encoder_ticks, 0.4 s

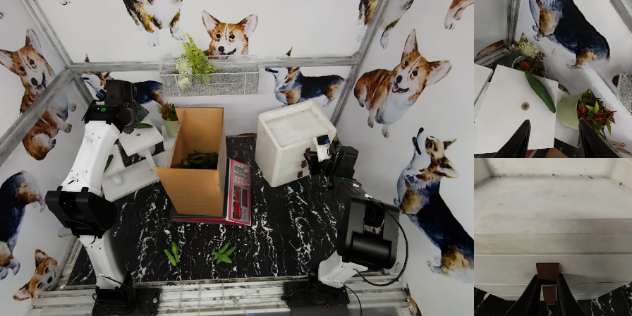R joints -20 90 50 16 -36 -15, 449 -354 190, 89 31 -34, 34 -94 0, 20. L joints -4 114 129 -55 -15 -50, 533 305 338, 76 20 -62, 57 -67 48, 58. Camera -122 -47 854, 65 -2 -76, -4 -100 -1
1815,3076,2620,2227,1636,1880,20,2002,3350,3512,1427,1881,1482,58

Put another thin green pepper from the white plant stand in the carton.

1814,3078,2625,2223,1634,1879,17,2025,3399,3505,1452,1871,1470,58
